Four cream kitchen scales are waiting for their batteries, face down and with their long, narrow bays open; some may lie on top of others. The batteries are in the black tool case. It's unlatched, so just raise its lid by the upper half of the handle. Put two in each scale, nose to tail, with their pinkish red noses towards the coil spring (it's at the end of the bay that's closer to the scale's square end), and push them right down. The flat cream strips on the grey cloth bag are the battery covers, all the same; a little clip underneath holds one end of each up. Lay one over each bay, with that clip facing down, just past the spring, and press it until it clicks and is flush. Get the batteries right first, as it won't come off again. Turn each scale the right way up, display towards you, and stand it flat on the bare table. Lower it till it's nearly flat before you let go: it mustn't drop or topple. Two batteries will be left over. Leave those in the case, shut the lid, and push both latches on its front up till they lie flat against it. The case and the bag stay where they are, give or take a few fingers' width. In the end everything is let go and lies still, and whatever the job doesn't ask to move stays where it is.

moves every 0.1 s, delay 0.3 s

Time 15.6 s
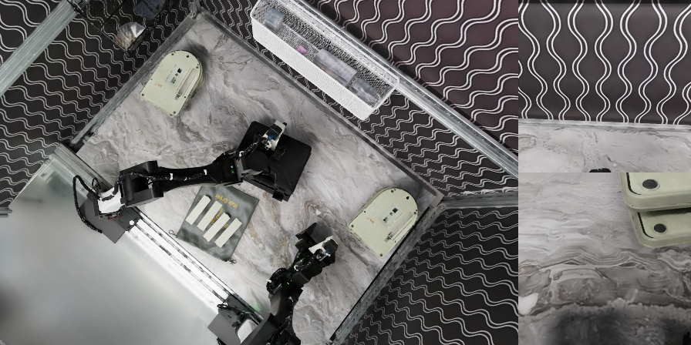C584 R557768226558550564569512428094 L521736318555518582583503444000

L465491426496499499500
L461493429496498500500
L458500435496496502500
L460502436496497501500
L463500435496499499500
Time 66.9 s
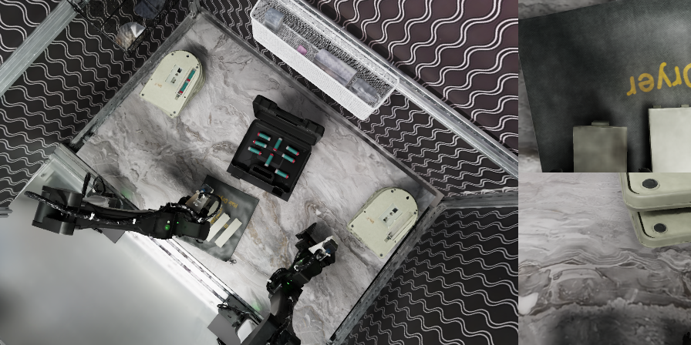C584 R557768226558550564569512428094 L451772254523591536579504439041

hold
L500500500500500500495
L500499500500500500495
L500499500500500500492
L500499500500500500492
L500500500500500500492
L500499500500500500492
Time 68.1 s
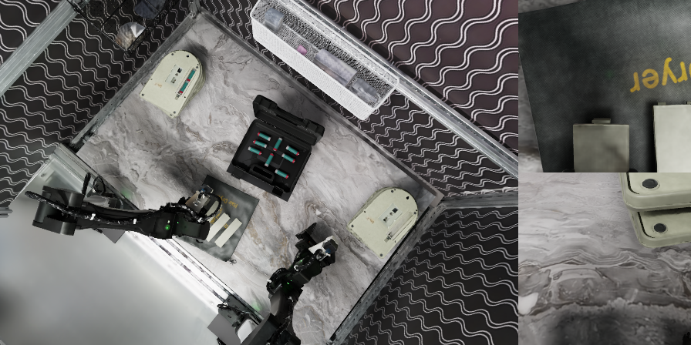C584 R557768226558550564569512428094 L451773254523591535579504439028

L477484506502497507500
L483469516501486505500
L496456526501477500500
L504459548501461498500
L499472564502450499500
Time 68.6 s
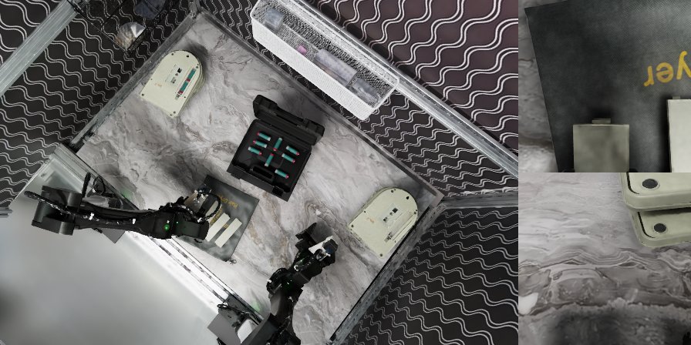C584 R557768226558550564569512428094 L449773255520591536580506440028

L488489576502442504500
L482498576502439508500
L491498575503441505500
L501496575504444501500
L506502568505454498500
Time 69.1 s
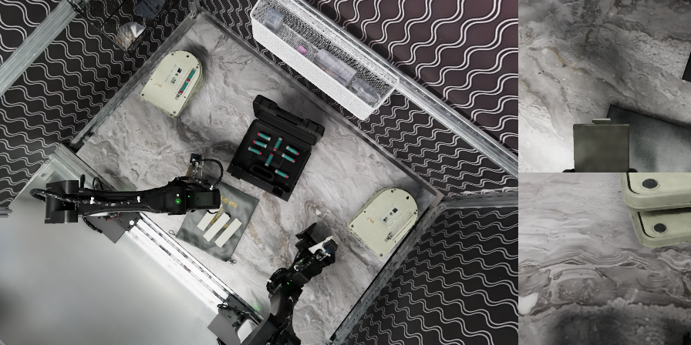C584 R557768226558550564569512428094 L450761277499592539600505492028

L505510560505462497500
L498518540503475500500
L495523526502484503500
L494521513502492504500
L498518508502495502500
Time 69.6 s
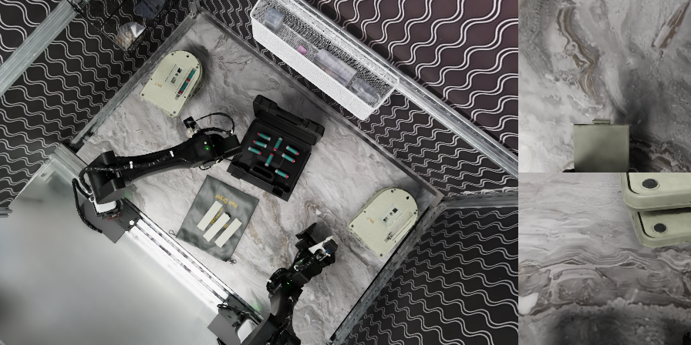C584 R557768226558550564569512428094 L453764306478592532584501554028

L498514505502498502500
L494513503501498503500
L492511502501499504500
L491509501501499504500
L492506501501499504500
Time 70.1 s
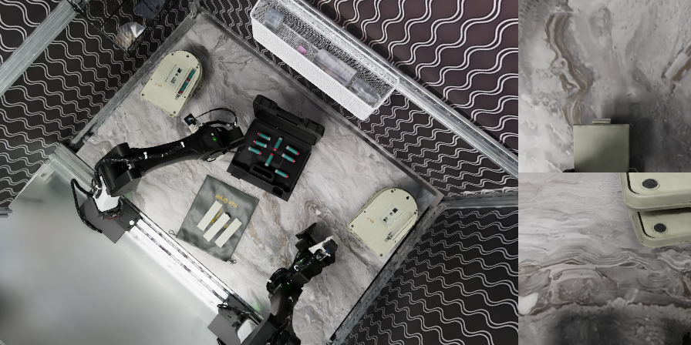C584 R557768226558550564569512428094 L453772310474592529578502562028

L493504502501499504500
L493503502501500504519
L493503502501500504519
L493502502501500503512
L494501501
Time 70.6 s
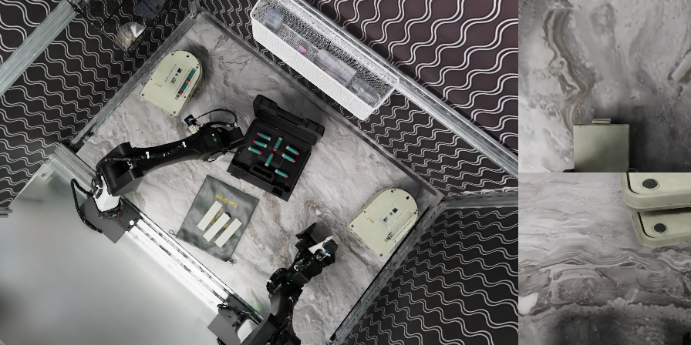C584 R557768226558550564569512428094 L452774310473592529578503563031

L495501500
L498500500
hold
hold
hold
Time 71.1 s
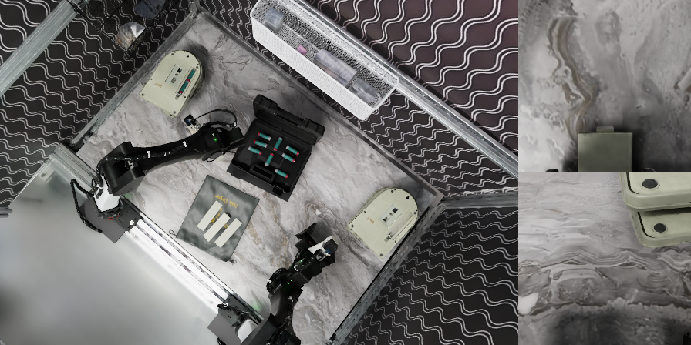C584 R557768226558550564569512428094 L451774310471591530577503563046

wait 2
L505494501499505500500
L511487504499509499500
L516480504498525497500
L522473503496539494500
L518469499494555494500
L517462496493565492500
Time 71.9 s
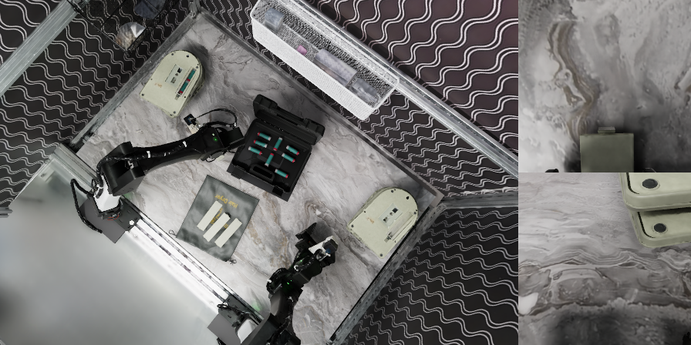C584 R557768226558550564569512428094 L451774311471591530580506559046

L517463496493572492500
L519467497493576492500
L519474496494579492500
L518478495495581493500
L517481493497582492500
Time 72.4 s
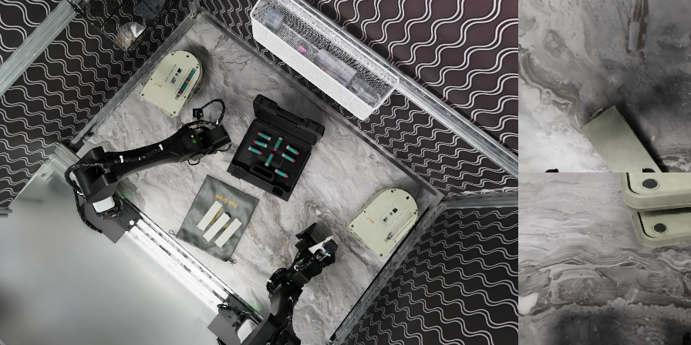C584 R557768226558550564569512428094 L450768309487594532599511508046

L517481492498582490500
L514482491498581488500
L511482492497581486500
L507481492496579484500
L506480492495577482500
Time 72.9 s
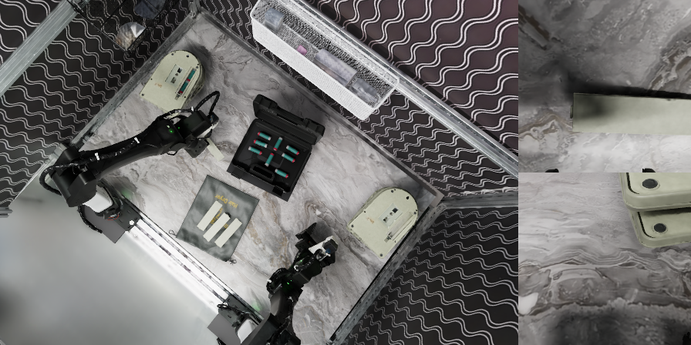C584 R557768226558550564569512428094 L448766308510598518568506427046

L506479496494575481500
L504481498492573480500
L507482506494566479500
L511483512496560478500
L515484511498546479500
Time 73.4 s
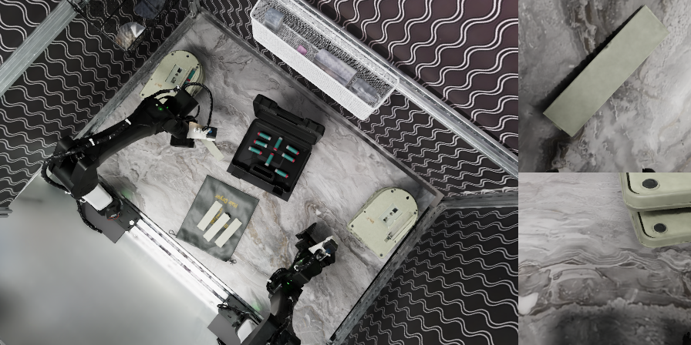C584 R557768226558550564569512428094 L445763308523597489480494402046

L516485508499534481500
L514486500499522485500
L513486497498513488500
L512487496498507490500
L513488497498503491500
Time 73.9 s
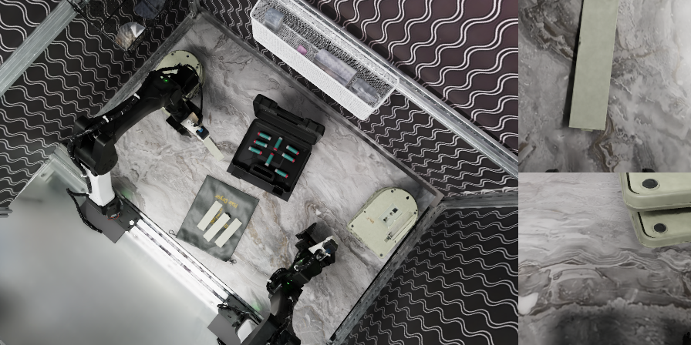C584 R557768226558550564569512428094 L445762315524593472428497430046

L513489498498502491500
L514489498498501491500
L512490499499501492500
L509493498499500494500
L506496499499500496500
